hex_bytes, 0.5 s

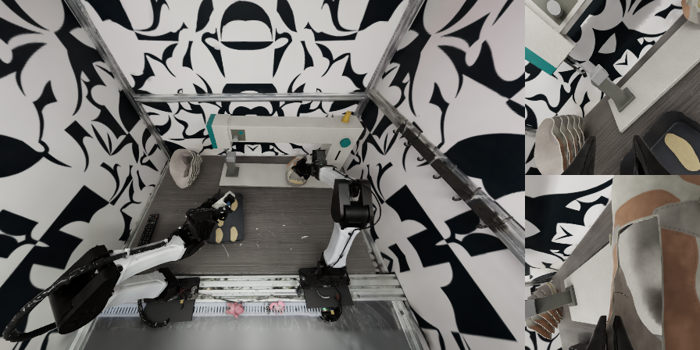R 182 688 598, -49 63 60, 59 75 -30, 5. L -176 620 383, 19 17 97, 69 68 -25, 33. Camera 802, 0 78 62, 100 -1 0

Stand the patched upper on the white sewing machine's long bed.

83E83D8747F07EA80EFFF73B62F95489969058CA48
